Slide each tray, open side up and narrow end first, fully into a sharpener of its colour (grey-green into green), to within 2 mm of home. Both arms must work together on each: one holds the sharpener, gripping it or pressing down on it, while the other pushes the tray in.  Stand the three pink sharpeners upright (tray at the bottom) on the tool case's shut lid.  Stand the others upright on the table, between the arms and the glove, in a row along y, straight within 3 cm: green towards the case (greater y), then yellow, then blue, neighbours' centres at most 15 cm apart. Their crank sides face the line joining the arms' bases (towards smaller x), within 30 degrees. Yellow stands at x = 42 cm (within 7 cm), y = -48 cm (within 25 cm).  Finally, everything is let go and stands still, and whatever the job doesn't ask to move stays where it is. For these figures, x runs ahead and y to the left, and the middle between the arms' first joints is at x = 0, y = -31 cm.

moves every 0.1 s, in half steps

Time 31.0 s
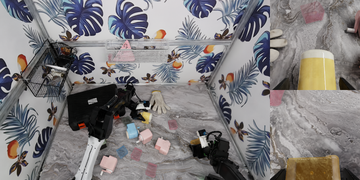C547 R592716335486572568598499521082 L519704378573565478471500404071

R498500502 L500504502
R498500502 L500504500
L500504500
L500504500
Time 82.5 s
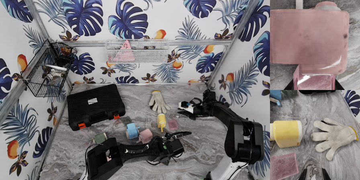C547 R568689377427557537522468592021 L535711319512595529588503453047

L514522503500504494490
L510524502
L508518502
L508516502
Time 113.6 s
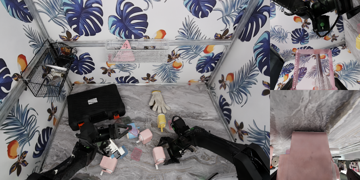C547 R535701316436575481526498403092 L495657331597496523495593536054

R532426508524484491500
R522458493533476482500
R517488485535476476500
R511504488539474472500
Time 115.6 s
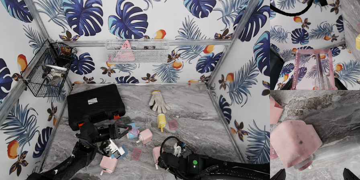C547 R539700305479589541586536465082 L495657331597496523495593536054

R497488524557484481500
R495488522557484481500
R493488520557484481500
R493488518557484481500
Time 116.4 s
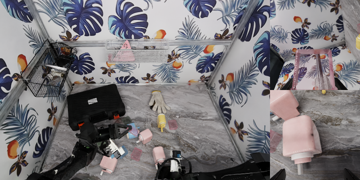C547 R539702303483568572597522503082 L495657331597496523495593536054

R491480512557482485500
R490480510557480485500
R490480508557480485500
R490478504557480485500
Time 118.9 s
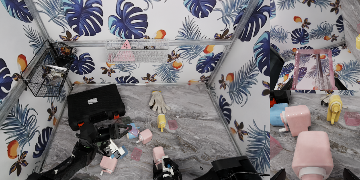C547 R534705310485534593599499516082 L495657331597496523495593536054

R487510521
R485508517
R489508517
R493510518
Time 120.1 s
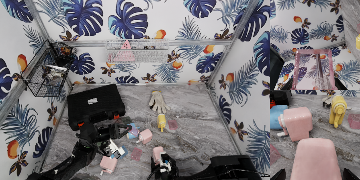C547 R532706315484533593599499517082 L495657331597496523495593536054

R500508500
R502506500
hold
hold
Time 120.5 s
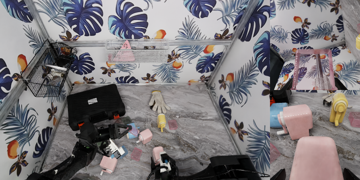C547 R532707315484534593599499517082 L495657331597496523495593536054

hold
hold
hold
R500500500500500498460
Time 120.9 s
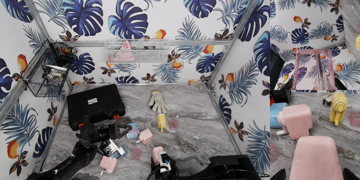C547 R532707315484534593599500517073 L495657331597496523495593536054

R500500500500500498460
R500498500500500498460
R500498500500500498460
R500500500500500498460
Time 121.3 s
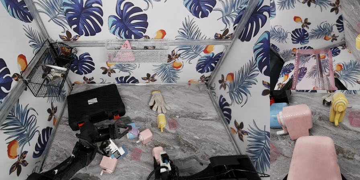C547 R532707315484534593599500517054 L495657331597496523495593536054

R500498500500500498460
hold
hold
hold
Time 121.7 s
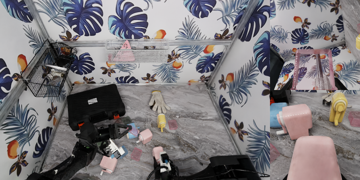C547 R532707315484534593599500517054 L495657331597496523495593536054

hold
R498468500 L496500502
R498438500 L490500502
R498434500 L490500502
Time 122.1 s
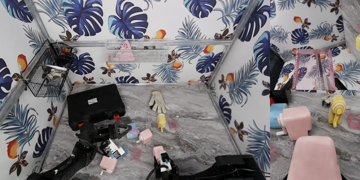C547 R533705315485536592598497517054 L495657331597496522495593536054

R492426504497492514490 L490500502
R494430506493484520490 L494500500
R492436508489478527490 L496500500
R484448507486472531490 L496500502
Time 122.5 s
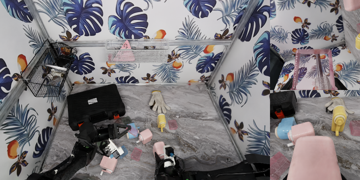C547 R533692316475537589597511522054 L494657331597496522495593536054

R474462505484468533490 L496500502
R468466502482464535490
R460458502482462541490
R456452500484462543490
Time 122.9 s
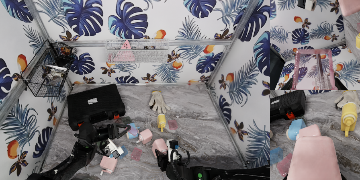C547 R532688318460542581591528531054 L494657331597496522495593537054

R454452498484460545490
R454450494486458547490
R454446494486458549490
R452438492486456551490
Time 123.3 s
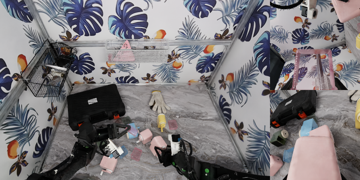C547 R530685320443543571580547536054 L494657331597496522495593537054

R450432490487456553490
R451428488489456556490
R451422486491454558490
R453418486491456560490
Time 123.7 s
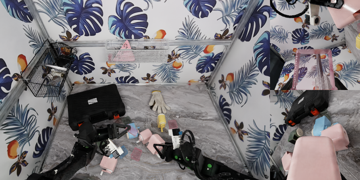C547 R528682322428539557565565539054 L494657331597496522495593536054

R455412486491456562490
R455410486493454562490
R457408486495454562490
R461404484497456562490
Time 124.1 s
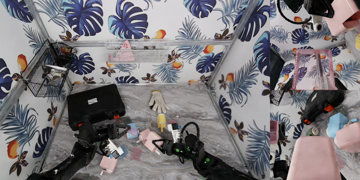C547 R524678324414529543545582535054 L494657331597496522495593536054

R467410478506464550490
R473408479510466549490
R477410481512470547490
R483418489510472545490
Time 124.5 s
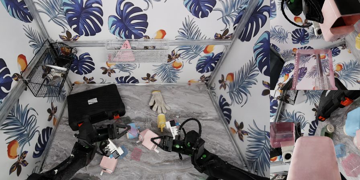C547 R521673323406516531527591532054 L494657331597496522495593536054

R487428485512478535490
R491426484514478535490
R491424484514480535490
R492430490512480535490
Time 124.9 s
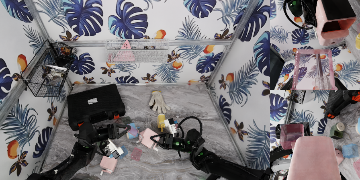C547 R519669324403508525515595528054 L494657331597496522495593536054

R493430488512480535490
R497432486517484531490
R499436482521486525490
R501440482523490521490
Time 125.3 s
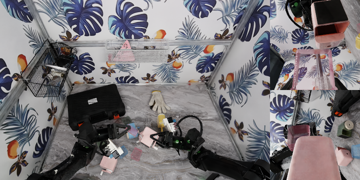C547 R518667324402501520506596526054 L494657331597496522495593536054

R503450484523492517490
R503458488521494513490
R503462488519496511490
R502466490517496511490
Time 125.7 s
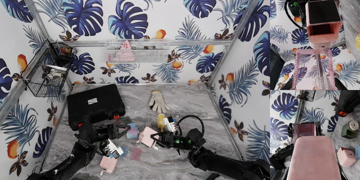C547 R518664323402497518503596529054 L494657331597496522495593536054

R502470492516498509490
R502474494514498509490
R502482496510500504490
R502488498506500502490
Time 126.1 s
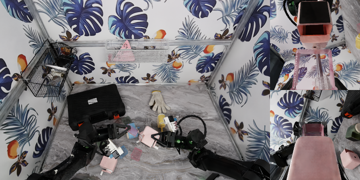C547 R518661322401493516499594534054 L494657331597496522495593536054

R502496500
hold
hold
hold
L503504488498496494490
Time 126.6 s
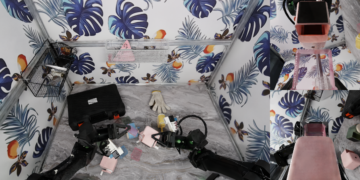C547 R519661322402492516498594535054 L494658331597496522495593536054

L505510476495490488490
L508510468493486482490
L508500468495486478490
L503486486501486480490
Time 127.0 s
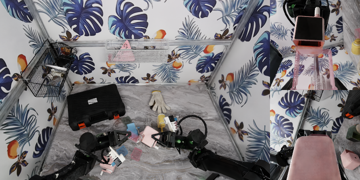C547 R519661322402492516498594535054 L495663325596492527499595530054

L506482494503488484490
L512480499504492490490
L516486495502494492490
L514492497502496494490
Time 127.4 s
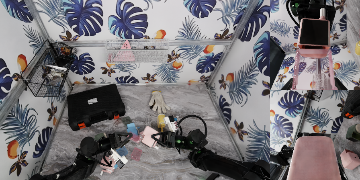C547 R519661322401493516499594535054 L497661323595488529502595531054

L512494503502496496490
L512492509
L511494513
L511490513
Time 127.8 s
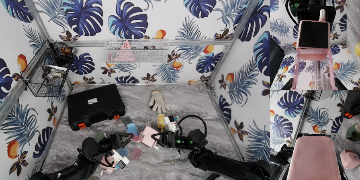C547 R519661322401493516499594535054 L498662323595488530502595530054

L509486512
L508482510506498496490
L508482508506498496490
L508482506506498496490
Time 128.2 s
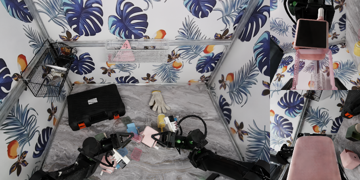C547 R519661322401493516499594535054 L498663324594489531502596529054

L508480506506500496490
L506482506506500498490
L506484506506500498490
L504490502
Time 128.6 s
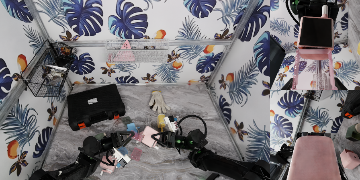C547 R519661322401493516499594535054 L499660325594487531503595531054

hold
hold
hold
hold
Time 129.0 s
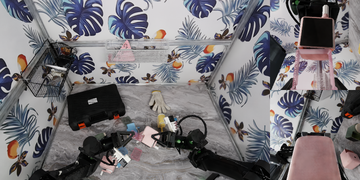C547 R519661322401493516499594535054 L499660325594487531503595532054

L504500504
L510500508498500498490
L512500511
L512496511
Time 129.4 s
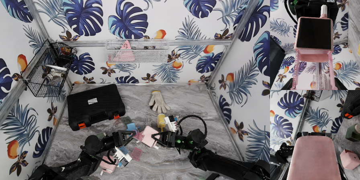C547 R519661322402493516499594535054 L501661326594487530503595531054

L506492510
R498498496 L506492508
R498500496 L504492506
R498502496 L502494504
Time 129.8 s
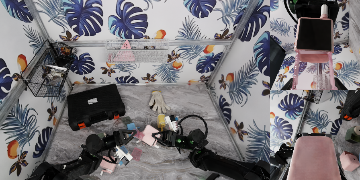C547 R519661323402493518499594535054 L501660327594487530503595532054

R496502496 L504496504
R496502496 L504496502
R496502496 L506498502
R496502496 L506500502
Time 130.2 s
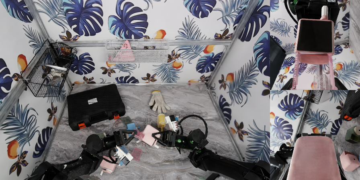C547 R519661323402492518499594535054 L502660326594486530504595532054

R496502496 L508502502
R496502496 L508506504
R498502496 L506508504
R498502496 L506508504
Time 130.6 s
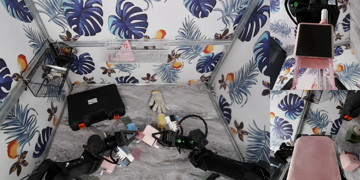C547 R519661323402493518499594535054 L503661325595486528504594533054

R498502496 L504506502
L502504502496494500490
L500506504496494500490
L496506508496492500490
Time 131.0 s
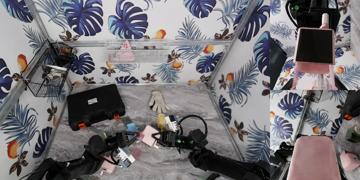C547 R519661323402493517499594535054 L505661324595486527505594533054

L494504510496492500490
L494504510496492500490
L494506510496492500490
L494504510496492500490
L494504508496492500490
L496504508496494500490
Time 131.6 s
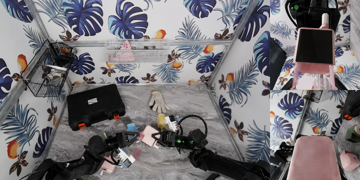C547 R519661323402493517499594535054 L505661324595486528504594533054

L496504508
L498504508
L498504506
L498504506
L498504506
L498502506
L498502506
L498502506
L498502506
L498502506
L498502506
L498502506
L498502504
L498502504
L498502504
